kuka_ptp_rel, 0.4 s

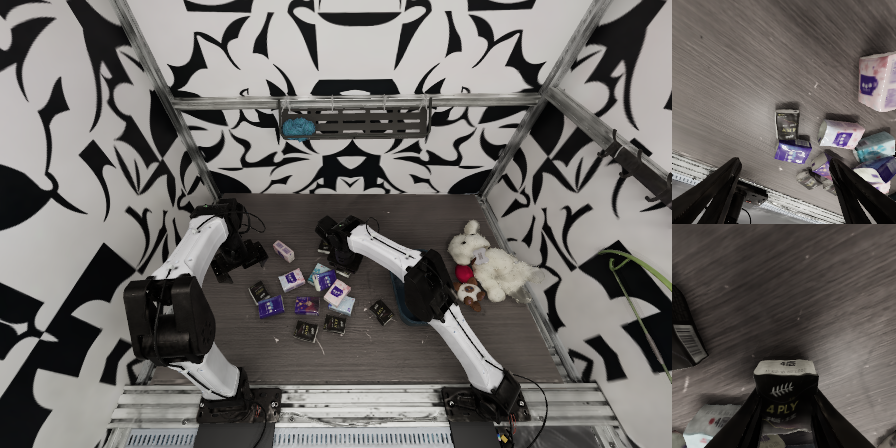R joints 45 147 132 -71 9 68, 389 30 20, 16 -6 -99, -41 -91 -1, 37. L joints 4 99 82 -72 0 -29, 315 329 123, 0 0 -100, 55 -83 0, 87. Camera -54 65 801, 63 0 -78, 0 -100 0

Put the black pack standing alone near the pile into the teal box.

R: PTP_REL {A1 -1.11, A2 -4.35, A3 9.25, A4 -12.51, A5 -0.05, A6 -6.63}
R: GRIP(29.7)
